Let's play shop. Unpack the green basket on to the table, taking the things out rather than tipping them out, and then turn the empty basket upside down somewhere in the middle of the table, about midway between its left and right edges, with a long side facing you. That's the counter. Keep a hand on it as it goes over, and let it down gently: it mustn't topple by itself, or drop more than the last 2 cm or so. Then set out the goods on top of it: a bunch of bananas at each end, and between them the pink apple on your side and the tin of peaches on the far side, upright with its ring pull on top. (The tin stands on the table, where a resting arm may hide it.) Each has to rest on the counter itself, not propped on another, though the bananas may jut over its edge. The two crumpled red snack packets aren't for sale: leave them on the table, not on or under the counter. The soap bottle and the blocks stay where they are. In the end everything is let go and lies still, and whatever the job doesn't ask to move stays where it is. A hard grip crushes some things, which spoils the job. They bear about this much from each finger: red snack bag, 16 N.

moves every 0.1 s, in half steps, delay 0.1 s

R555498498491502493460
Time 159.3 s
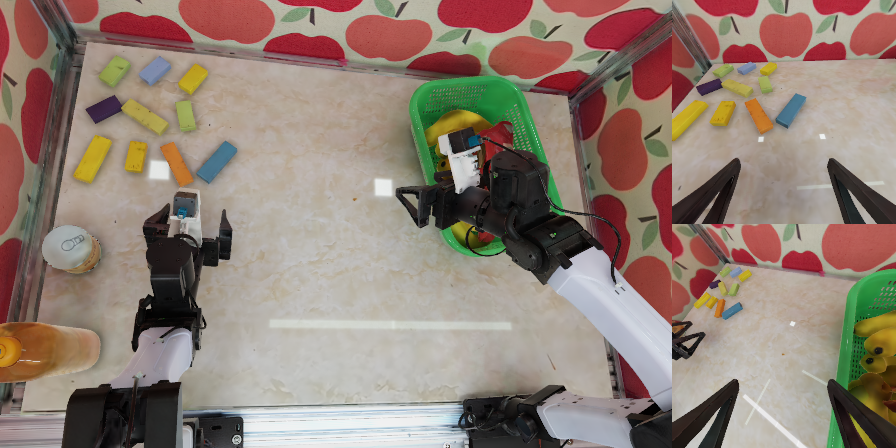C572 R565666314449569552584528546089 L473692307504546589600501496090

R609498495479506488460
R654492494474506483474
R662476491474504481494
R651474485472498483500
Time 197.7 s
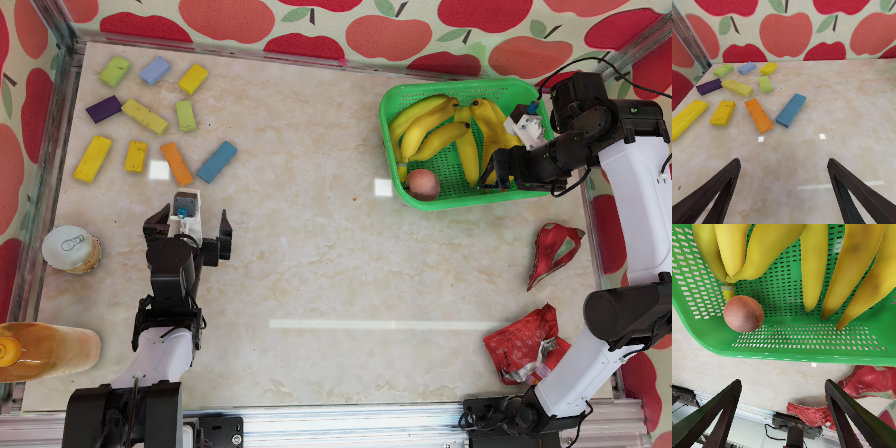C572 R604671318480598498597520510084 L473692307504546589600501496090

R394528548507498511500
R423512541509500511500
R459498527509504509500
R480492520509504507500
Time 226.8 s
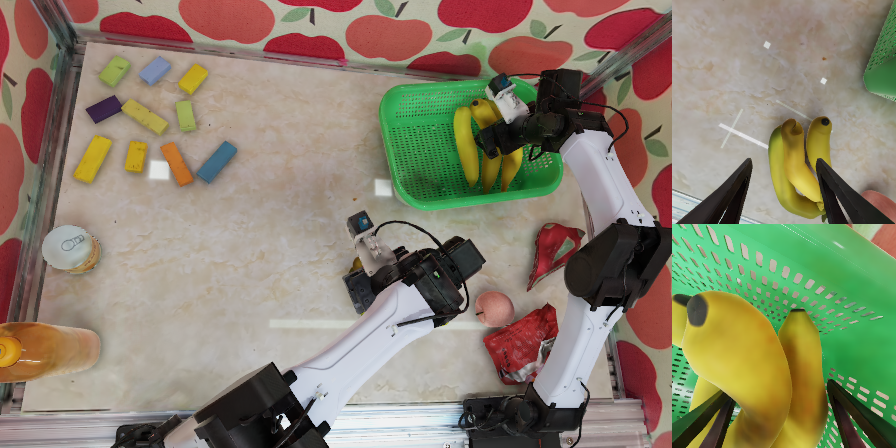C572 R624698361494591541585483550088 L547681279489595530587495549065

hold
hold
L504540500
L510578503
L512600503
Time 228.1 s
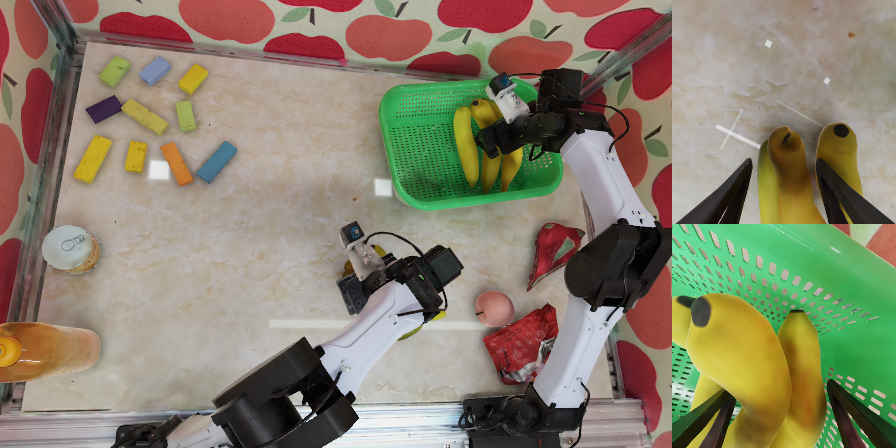C572 R624698361494591542585483550088 L548699280488595529587496549065

L504506500
L502504498
hold
hold
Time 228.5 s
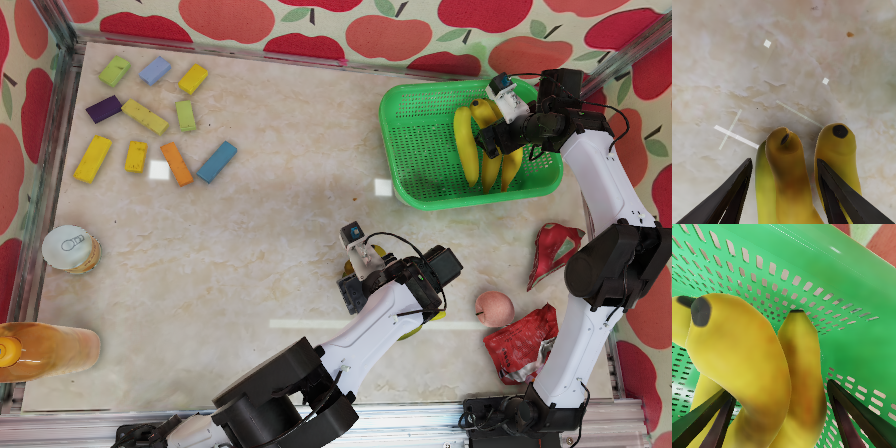C572 R624698361494591542585483550088 L548700280489595530587495549065

hold
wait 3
L498500500498500500492
L496500498500500500492
L496500498500500500495
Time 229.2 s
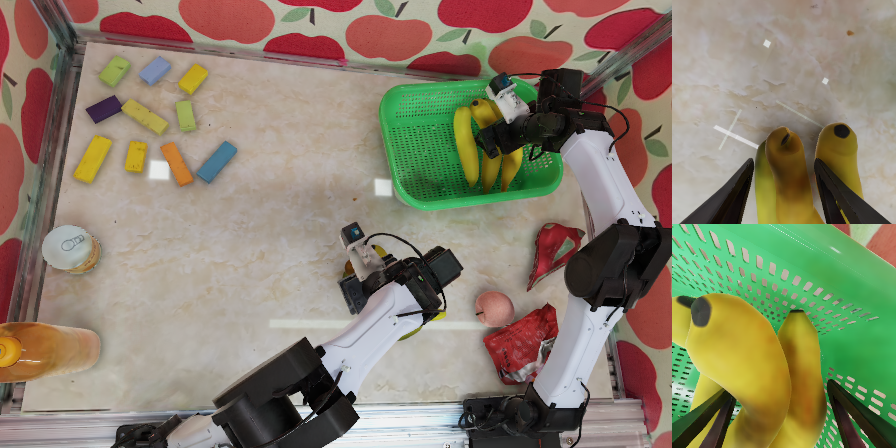C572 R624698361494591542585483550088 L548700280489595530587495549060

hold
L502494502
L502494502
L502494502
L502494502
L502494502
L502494502
L502494502
L502494502
L502494502
L502494502
L502494502
L500500500492496483500
L500504498485494470500
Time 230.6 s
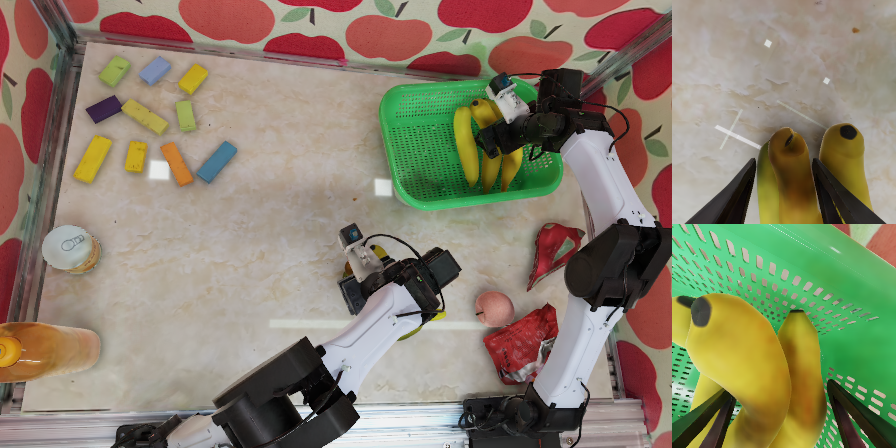C572 R624698361494591542585483550088 L548701280489595529587495549057

L501510494479492457500
L500512498476492451500
L512516497476494449507
L523518495478498451507
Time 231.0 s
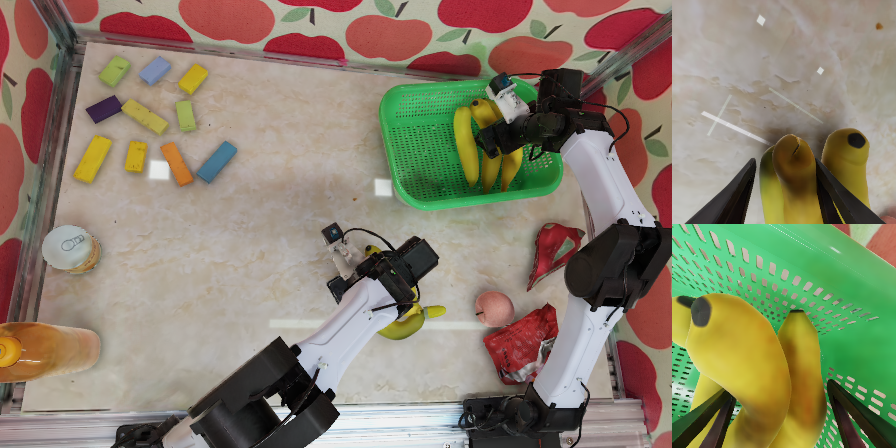C572 R624698361494591542585483550088 L545702279503598521582486555059

L527512493484502464500
L527502495491504475500
L523496497496504483500
L514496498497504490500
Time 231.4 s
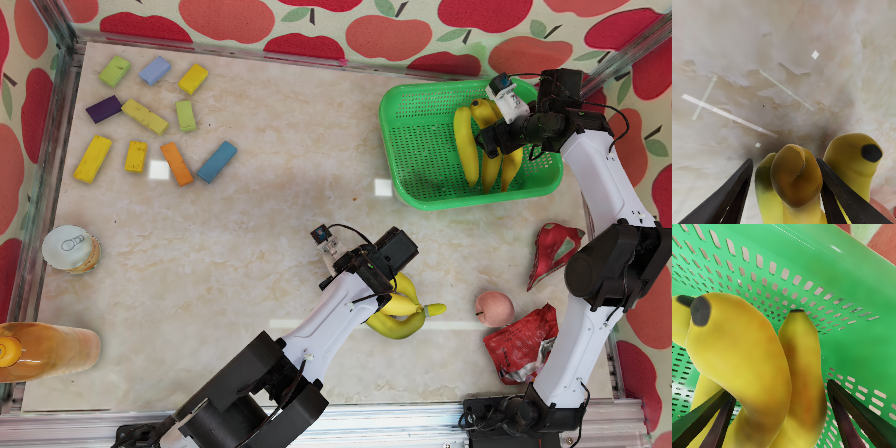C572 R624698361494591542585483550088 L547705279517598513578479558064

L508496497497504492500
L504498496499502494500
hold
hold
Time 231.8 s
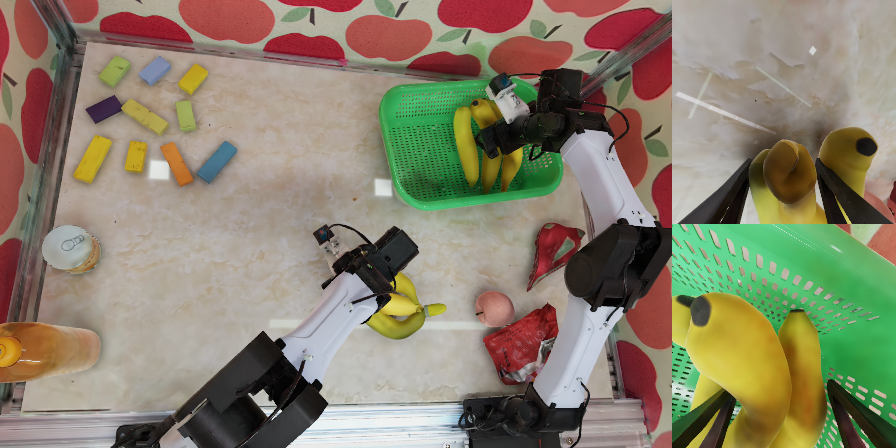C572 R624698361494591542585483550088 L548704278520597513578476558064

hold
hold
hold
hold
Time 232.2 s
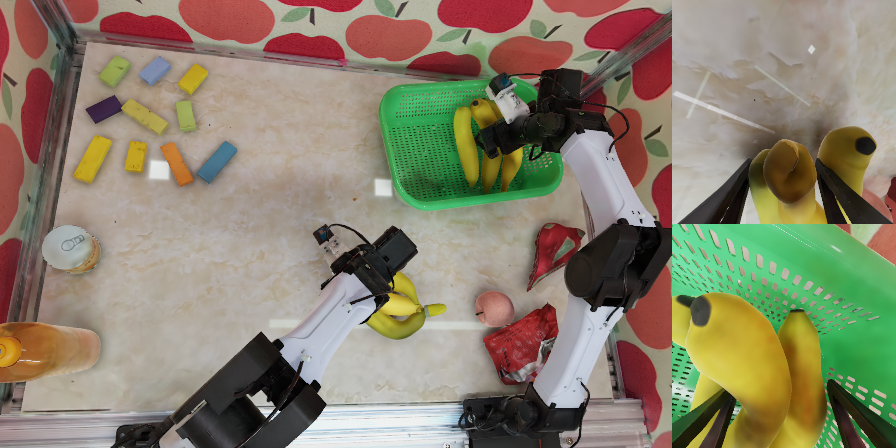C572 R624698361494591542585483550088 L548704278521597512578476558064

hold
R500500500500500502460 L500500500500500500460
R500500500500500500460 L500500502500500500460
R498500500500500502460 L500500502500500500460
R498500502500500502460 L500500500500500500460
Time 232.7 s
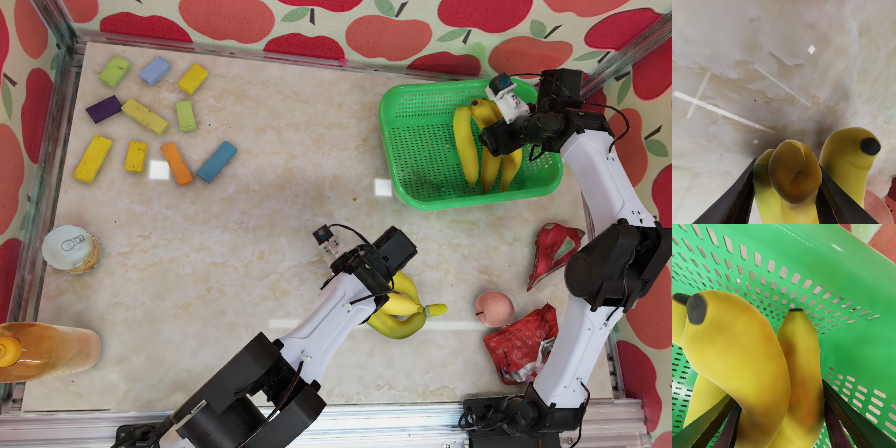C572 R624698361494591541585483550069 L548704278521597512578476558051

R500500500500500500460 L500500500500500500460
R498500500500500500460
R498442500508498501490 L481446494505516509490
R500386500518498502490 L459394485510532517490
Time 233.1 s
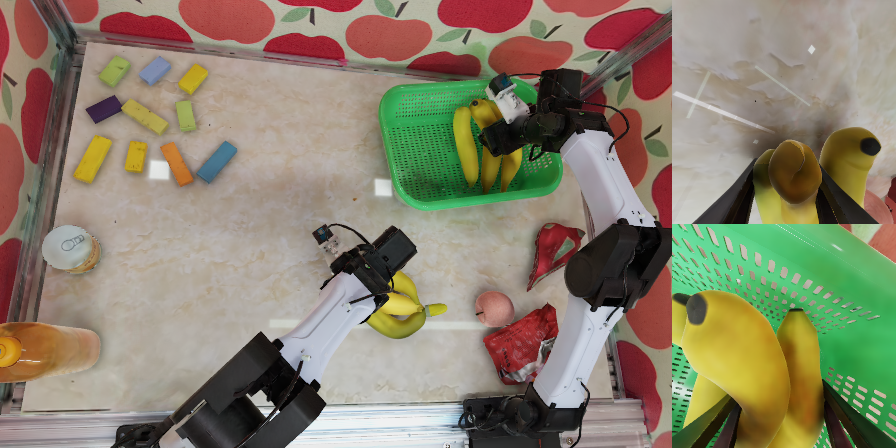C572 R624698360494591541585483550069 L548704278521597512578476557051

R498330498524498501490 L406396475513540524490
R498292498532498502490 L364420472517542524490
R482310462524498503490 L325474461513540530490
R467352418509496505490 L309514449508540537490
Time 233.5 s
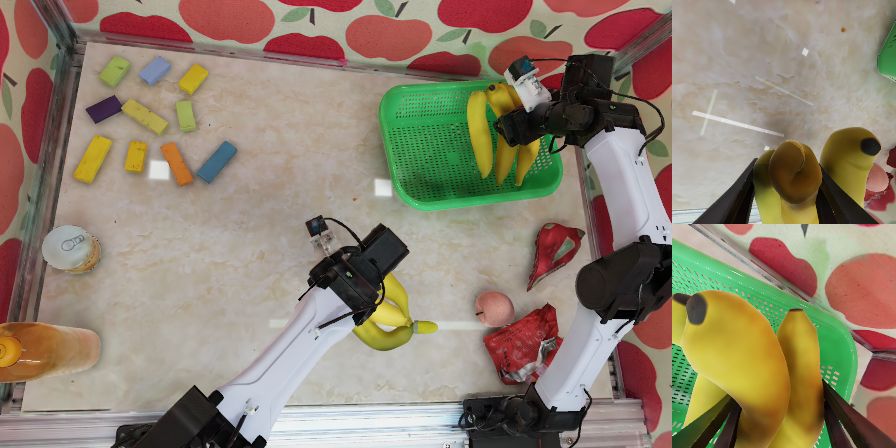C572 R624677359493586550585479549069 L535688275519596518588475541051

R451424369489496507490 L319524451508542535490
R435480345477496509490 L328518456511546529490
R426512338471496511490 L380536474510538521490
R426518342468496512490 L431560486506530517490
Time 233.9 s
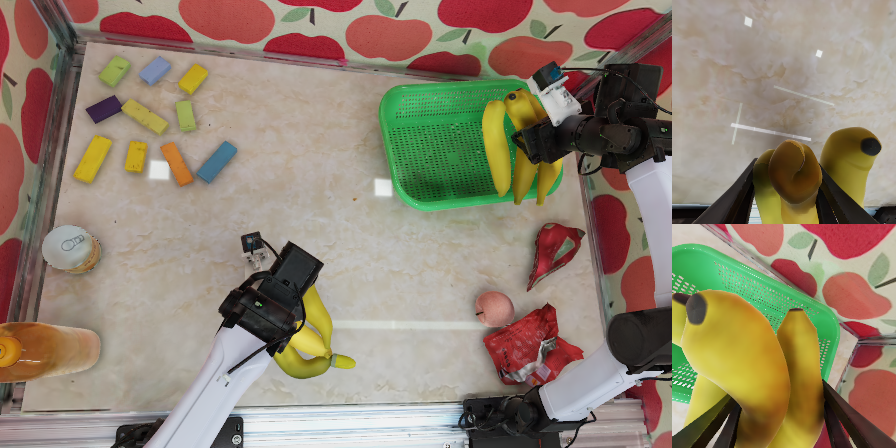C572 R618661339490587547584482552069 L505691267508598520595486527051

R431510347472498513490 L478564497503524512490
R434506345472500513490 L497552508503516506490
R434514341475500511490 L506526519506508503490
R434524343475500511490 L506512519506504501490
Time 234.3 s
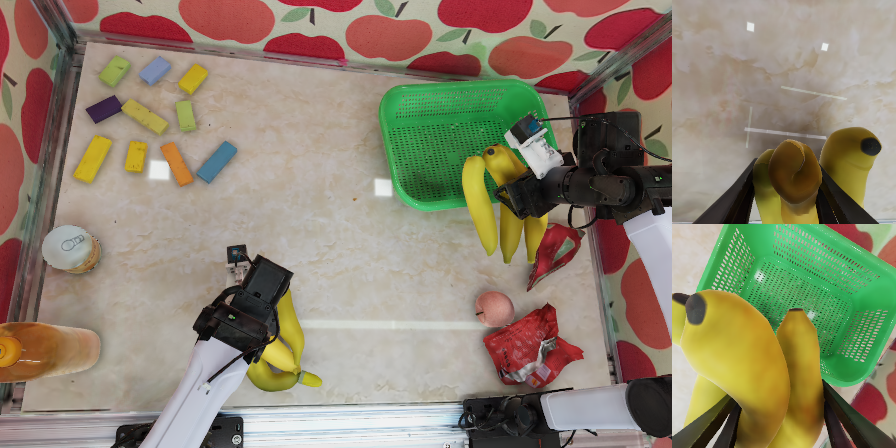C572 R607663313484593533582494557069 L499699264506598519598491517051

R437546346477502509490 L502508514
R441562354481504508490 L499508508
R442576360485506508490 L498510504
R442578372493508509490 L498510502
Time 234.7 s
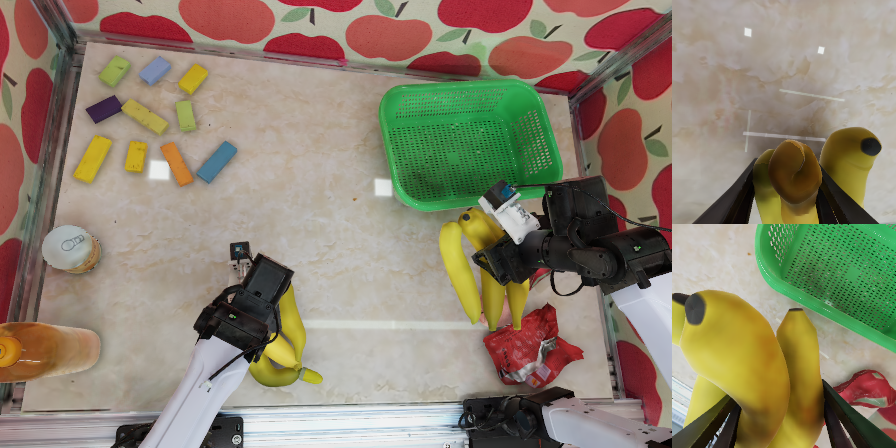C572 R597670284480596521580504560069 L500699265507597522598490515051

R446582393497508508490 L498508502
R450588410501510506490 L498506502
R465588452504512504490
R478588485505514505490
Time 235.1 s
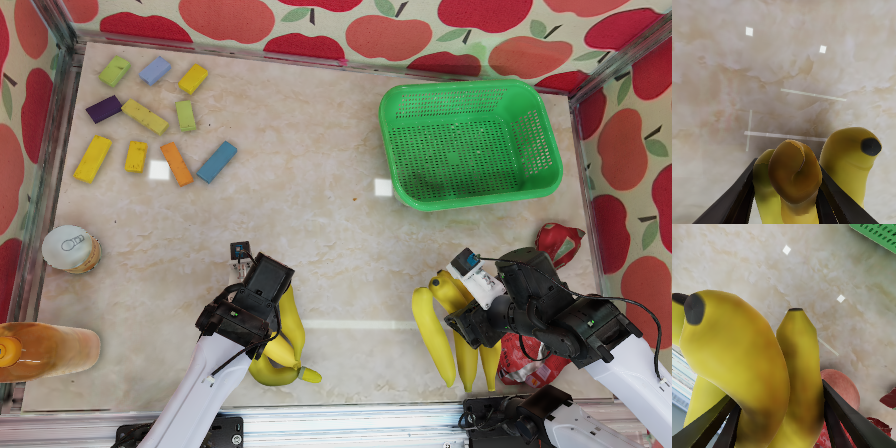C572 R589685261478597513578509562069 L499701265506598521598491516051

R486580516509514505490
R487578529511512505490
R486560531512508503490
R484542530512506503490
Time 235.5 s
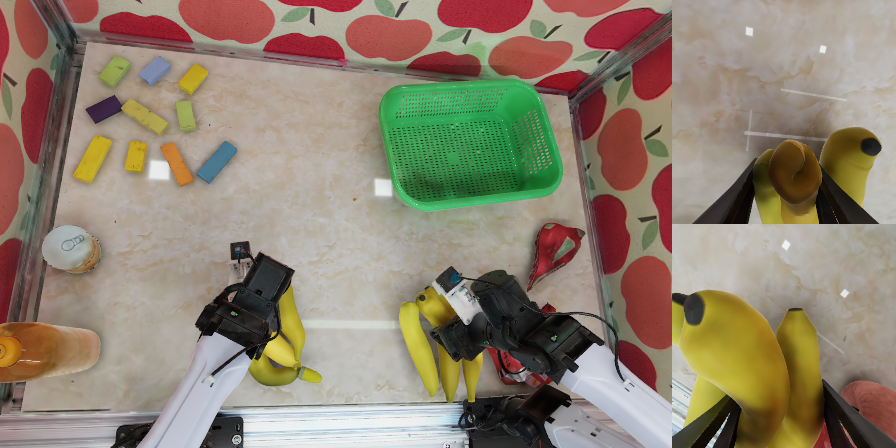C572 R589699257478597513580510559069 L499701265506598521598491516051

R485518528512504503490
R489508525510504503490
R494506517506504501490
R497506512
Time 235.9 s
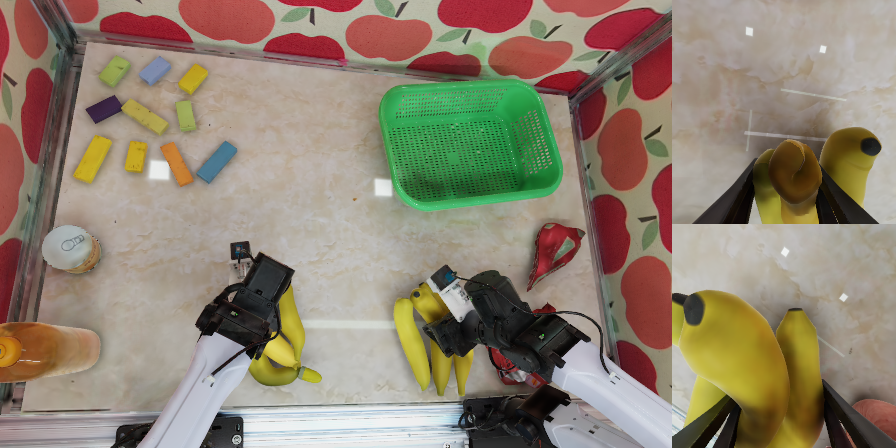C572 R587702260476596517581510558069 L499701265506598521598491516051

R499508508
R501508508
R501506506
R502504504
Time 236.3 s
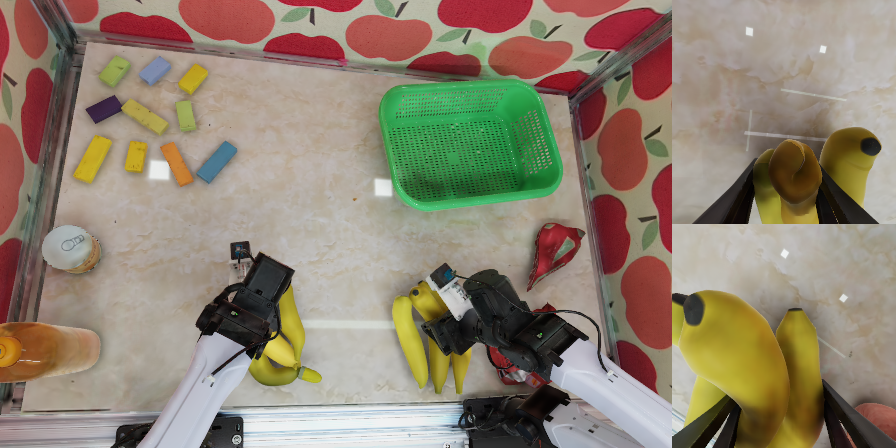C572 R587702261476595518581510557069 L499701266506598521598491516051

hold
hold
hold
hold
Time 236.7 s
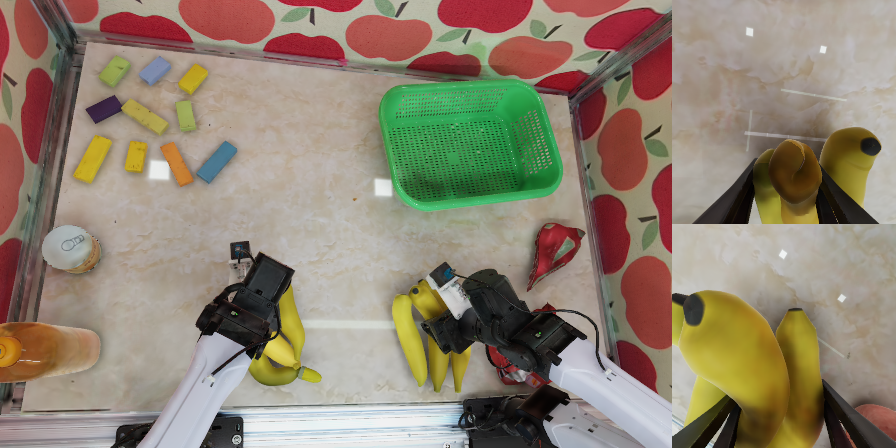C572 R587703261476595519582509557069 L499701266505598521598491516051

R500500498500498500514 L498500500500500500514
R500500498500498500511 L496500500500500500508
R502446502500498500509 L496500498500500500506
R505390505 L496500498
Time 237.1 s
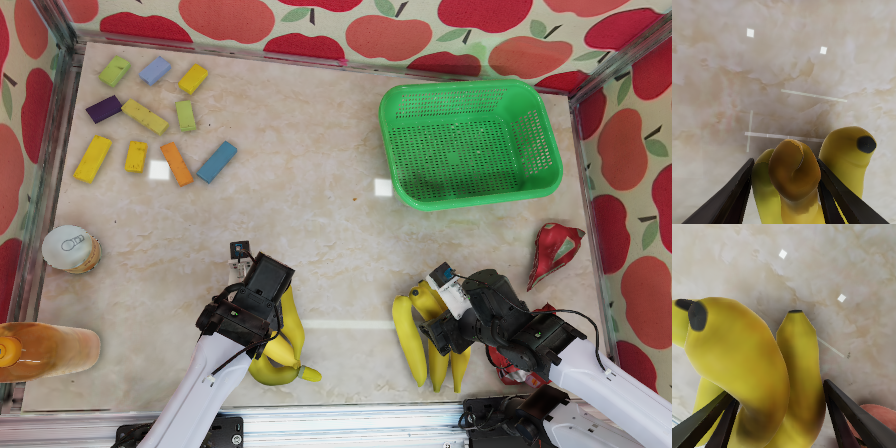C572 R587703261477596518582509557080 L499701266505598522598492516059

R508348517503510506500 L494478503
R515338524504520515500 L489458511
R528392519497538522500 L488424517
R530440518491552529500 L490396521
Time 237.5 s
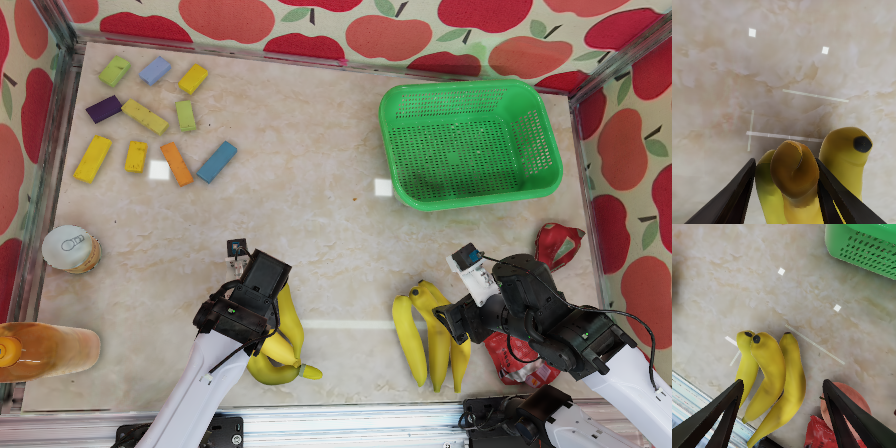C572 R586680268472592527585510552079 L497698267504598521598493517058

R522464523492560537460 L491404509
R512460536499564546460 L491426495494504497500
R505452547506566551476 L492462479490504499500
R504452555510568554495 L497482477490504499500
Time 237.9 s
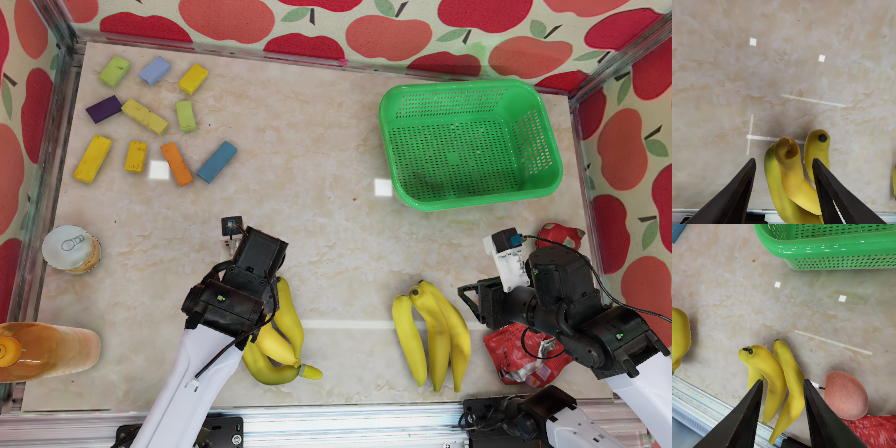C572 R591675272468588535594525524039 L496685272504597525598492517058

R503452559510568554500 L502488482492504497500
R503450563512570554500 L505488489496502496500
R508452565514570554500 L507486493499502494500
R514454568518570556500 L507486495499502494500
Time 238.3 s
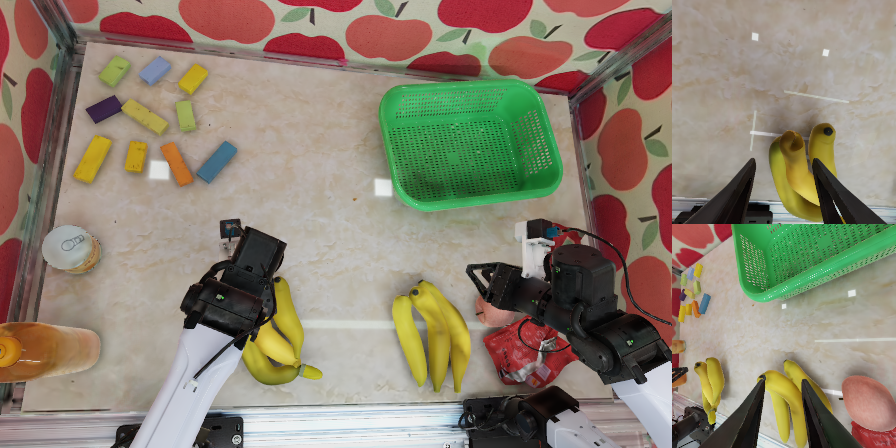C572 R591670280463579550589546493036 L495685270502598521599494516058

R528464572520570557500 L506486497501502494500
R536468573523570559500 L506488499
R546474576527568560500 L502492500
R549476576531566562500 L500498500
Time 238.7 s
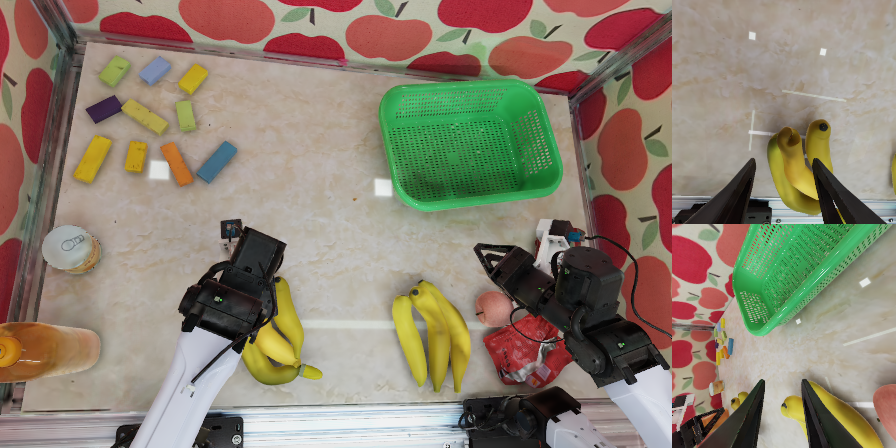C572 R595670288465567565568566468036 L496683270504598521599492515058

R557478579537564563500
R559476579541562563500
R559488581547556562500
R557494585553552561500
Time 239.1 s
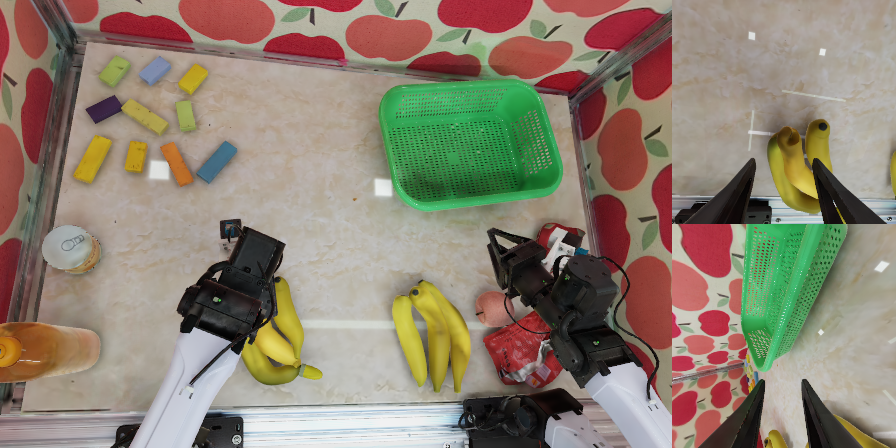C572 R604676297474553581534583456036 L496683270505598521598492515058

R539504579559538547500
R523496575568524534500
R510466566570514522500
R507446557569510516500
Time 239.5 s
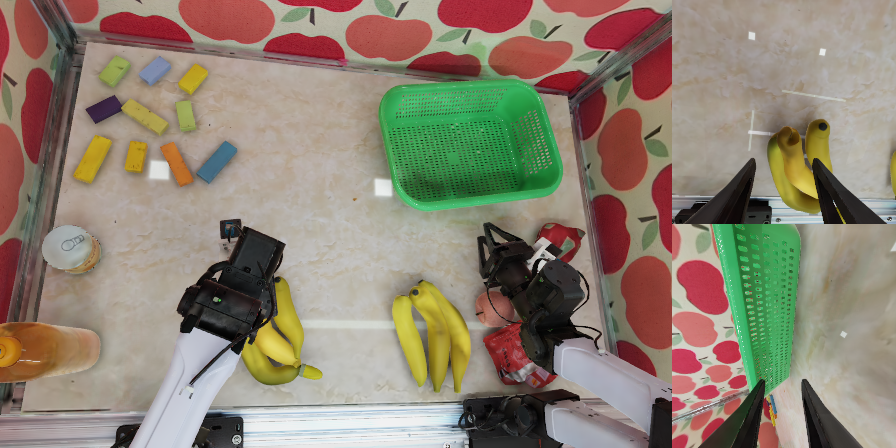C572 R608691304481542589509591459036 L496683270505598521598492515058

R507430543559508511500
R508414531552506506500
R509410523542504505500
R508438515528504501500
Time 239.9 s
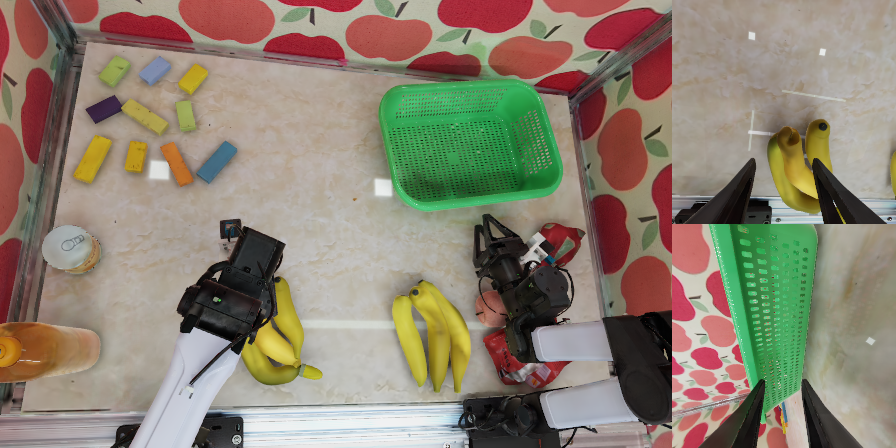C572 R609690309482525595504597475036 L496683270505598521598492515058

R507462509518502500500
R507470507512502499500
R507480505508502499500
R506488503
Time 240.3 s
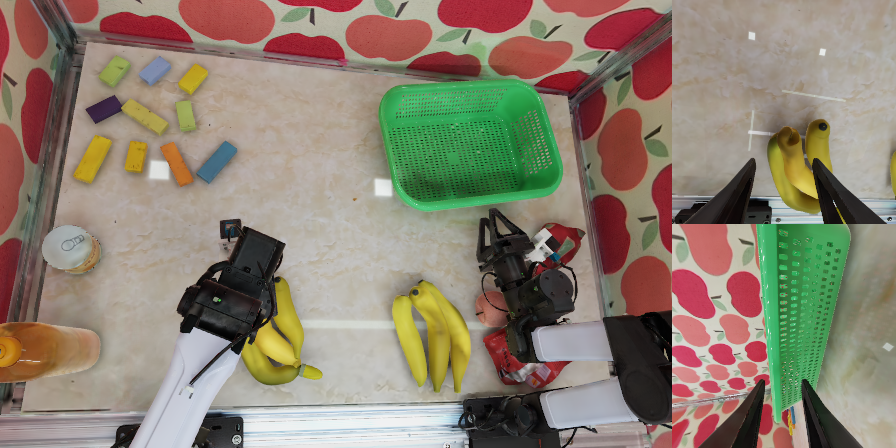C572 R609685310482517597503599483036 L496683270505598521598492515058

R504490502
R502492502
R502496502
hold
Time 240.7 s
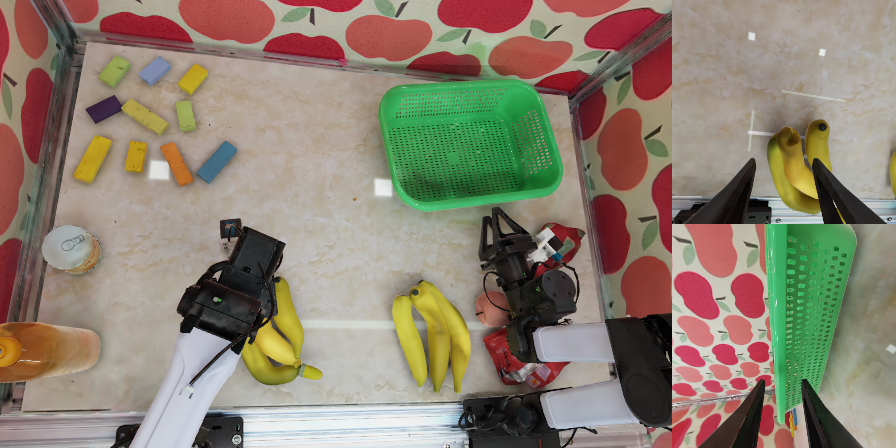C572 R609683310482515597502599485036 L496683270505598521598492515058

hold
hold
hold
hold
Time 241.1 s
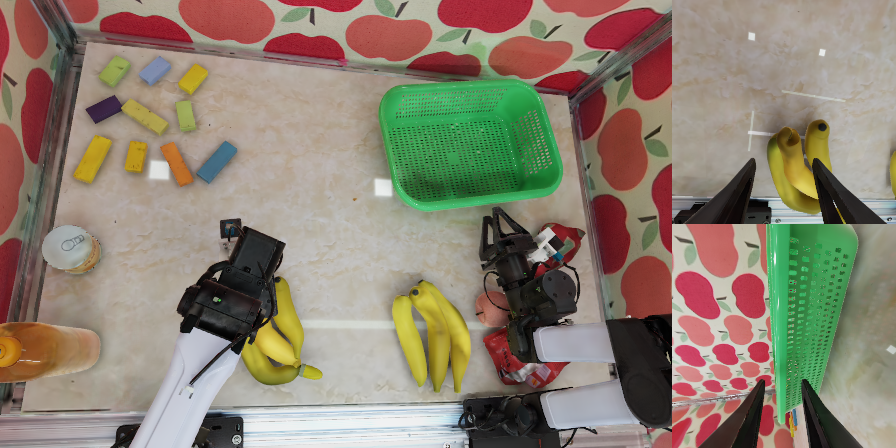C572 R610683310482515597503599485036 L496683270505598522598492515058

hold
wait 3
R496500516504502502500 L462494518505478509532
R493496529508502503500 L423488537512458516532
R491498539508502503500 L391480554517440524516
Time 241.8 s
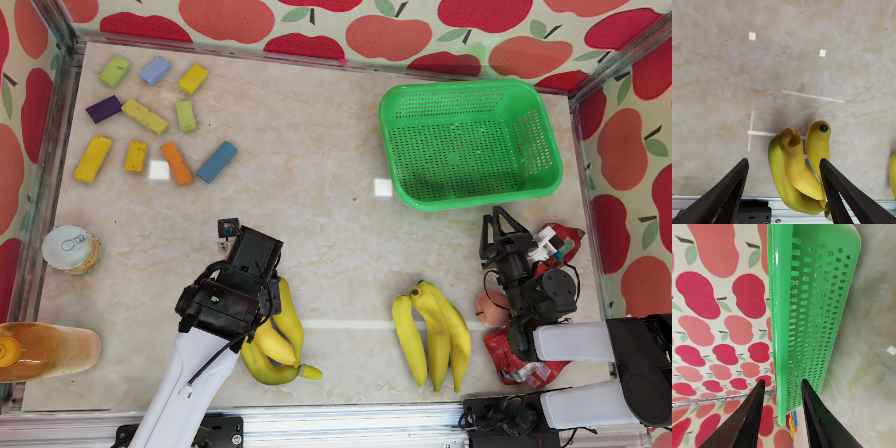C572 R610683312483515597503599486036 L493683271503597522598492519081

R492496537506502503500 L380474564523432529500
R491492527 L375470568525430531500
R490496517 L371470570526428533500
R493508507 L362474562528426534500
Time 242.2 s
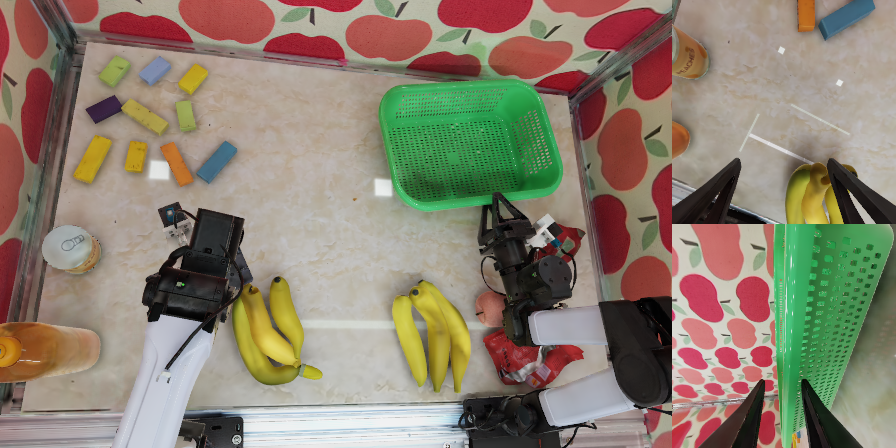C572 R610682318485511598503599490036 L475681279483595527587501549089

R492514501 L357478554528426534500
R492512501 L344486540528426535500
R492510499 L337490533530426536500
R492510499 L340494526528432535500
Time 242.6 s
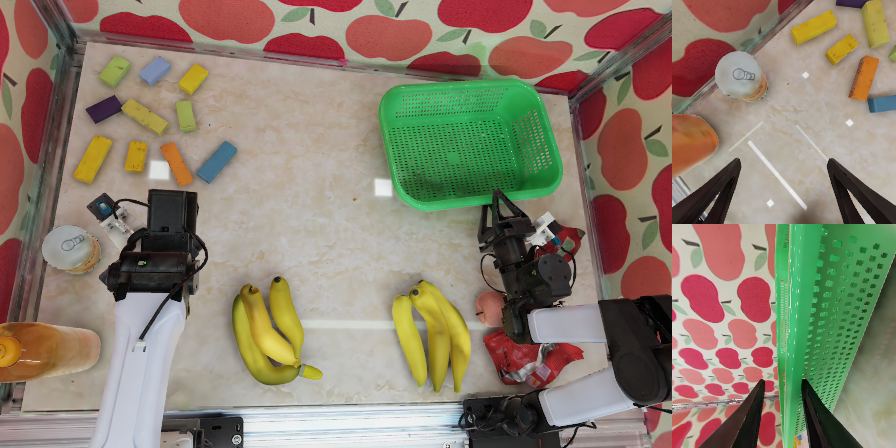C572 R610682318485510598503599490036 L453681285460588526563506578089

R492512499 L349500517526438533500
R494510499 L384502511521452527500
R498508500 L416502508516464522500
L453498507510480515500
